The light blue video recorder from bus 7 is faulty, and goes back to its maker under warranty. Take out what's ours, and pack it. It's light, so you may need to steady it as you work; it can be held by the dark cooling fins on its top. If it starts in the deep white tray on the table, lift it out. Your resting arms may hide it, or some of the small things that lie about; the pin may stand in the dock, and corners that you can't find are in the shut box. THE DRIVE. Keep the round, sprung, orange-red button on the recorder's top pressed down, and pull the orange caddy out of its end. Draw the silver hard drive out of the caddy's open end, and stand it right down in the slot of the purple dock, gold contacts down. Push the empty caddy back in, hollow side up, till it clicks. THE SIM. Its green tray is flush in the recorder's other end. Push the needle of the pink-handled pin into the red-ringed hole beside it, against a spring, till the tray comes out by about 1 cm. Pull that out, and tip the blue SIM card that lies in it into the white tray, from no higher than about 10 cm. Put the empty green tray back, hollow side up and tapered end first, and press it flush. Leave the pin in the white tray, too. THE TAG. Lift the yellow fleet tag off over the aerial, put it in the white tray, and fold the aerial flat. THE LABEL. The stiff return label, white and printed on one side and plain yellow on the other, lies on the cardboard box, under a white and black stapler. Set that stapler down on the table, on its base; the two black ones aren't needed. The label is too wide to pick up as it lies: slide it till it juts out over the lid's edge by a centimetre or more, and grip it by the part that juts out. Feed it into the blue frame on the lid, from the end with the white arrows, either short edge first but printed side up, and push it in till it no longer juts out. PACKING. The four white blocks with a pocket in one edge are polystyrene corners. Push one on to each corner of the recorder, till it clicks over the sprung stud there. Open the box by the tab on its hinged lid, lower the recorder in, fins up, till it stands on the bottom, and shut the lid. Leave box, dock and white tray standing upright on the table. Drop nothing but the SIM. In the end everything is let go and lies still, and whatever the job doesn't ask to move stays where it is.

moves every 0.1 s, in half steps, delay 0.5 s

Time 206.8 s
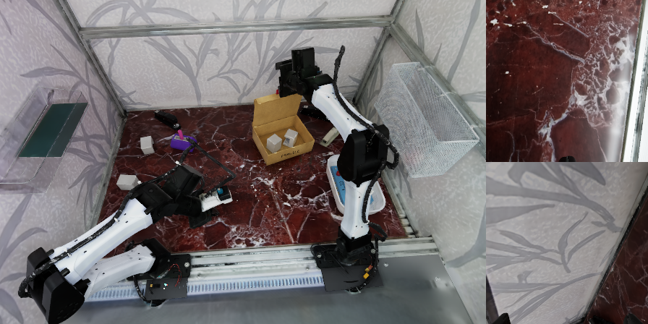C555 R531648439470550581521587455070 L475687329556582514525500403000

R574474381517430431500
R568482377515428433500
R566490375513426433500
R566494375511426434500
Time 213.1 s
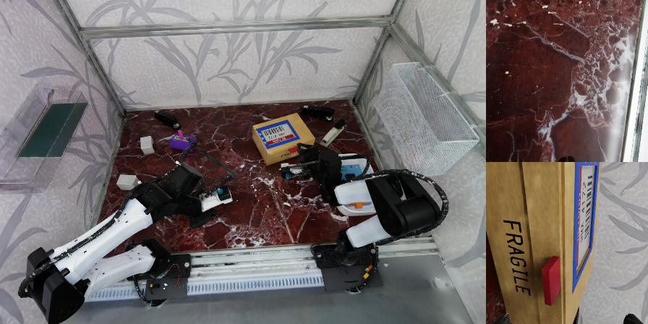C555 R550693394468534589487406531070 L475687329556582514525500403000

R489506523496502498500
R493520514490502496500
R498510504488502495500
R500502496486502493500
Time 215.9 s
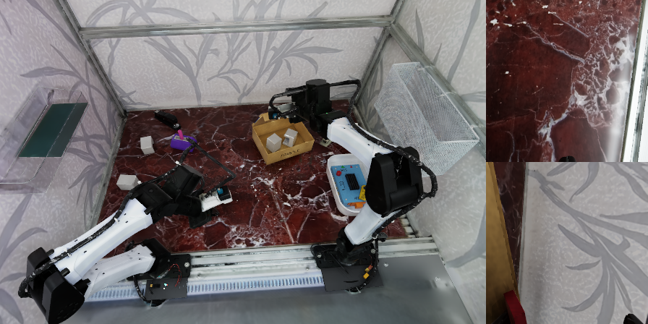C555 R537655426468542585485409539070 L475687329556582514525500403000

R487510529488502493500
R487512529488502493500
R485514529488502493500
R485516529488502493500
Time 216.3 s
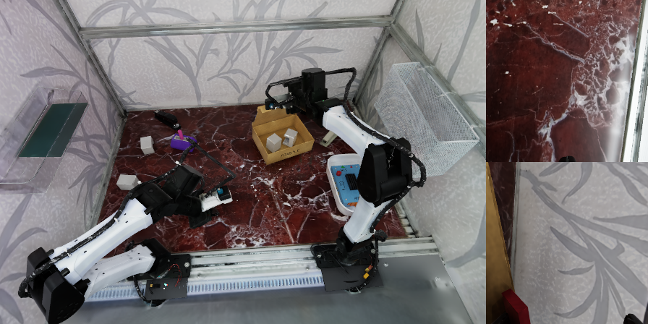C555 R535652433468544584484410541070 L475687329556582514525500403000

R484518531488502493500
R487518529488502493500
R487522529486502493500
R487524529486502493500
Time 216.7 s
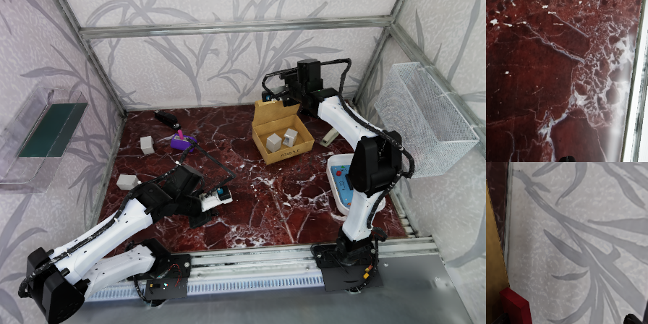C555 R532650440468545583484411542070 L475687329556582514525500403000

R484520531488502495500
R484520533492502496500
R489522520492502496500
R494524504490502494500
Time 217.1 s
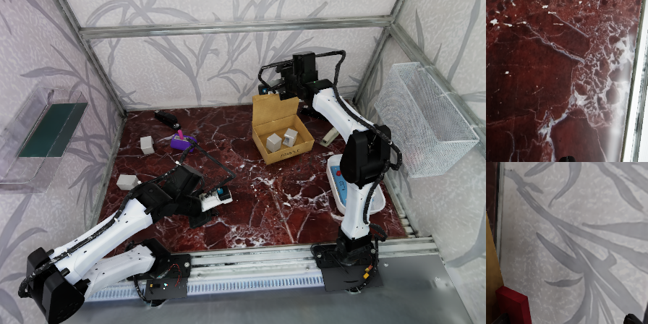C555 R530649447469546583483411543070 L475687329556582514525500403000

R498526494490502494500
R498522492490502496500
R498522492492502496500
R498522492492502496500
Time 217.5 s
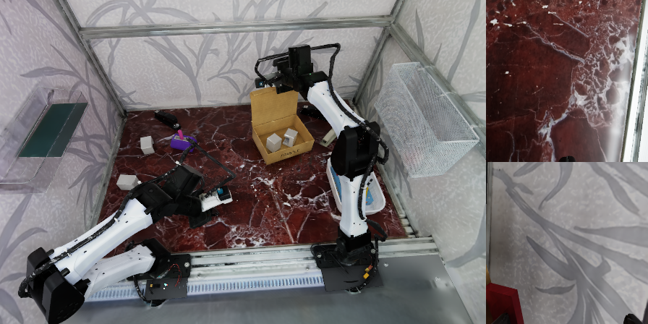C555 R528648454469546583484411543070 L475687329556582514525500403000

R498520494492502496500
R498516496494500496500
R500512498
R502504500
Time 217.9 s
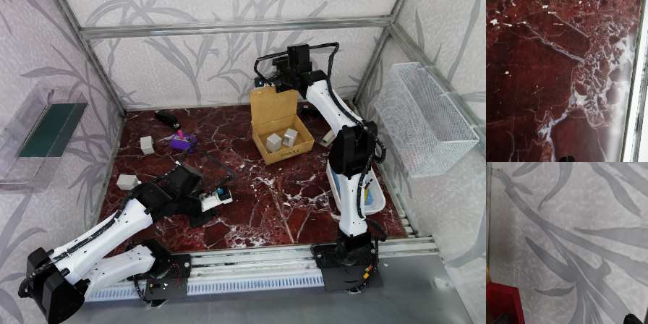C555 R528649454469547583483412544070 L475687329556582514525500403000

hold
hold
hold
R502486500
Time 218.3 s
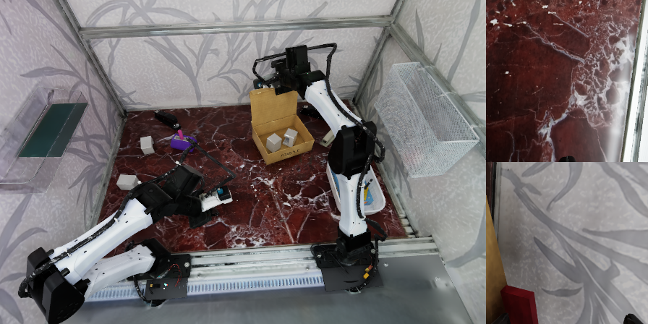C555 R527651453471551581482414547070 L475687329556582514525500403000

R502472500
R500470502504500500500
R500478502
R511484475502500500500
R521474447
R549500390492502490500
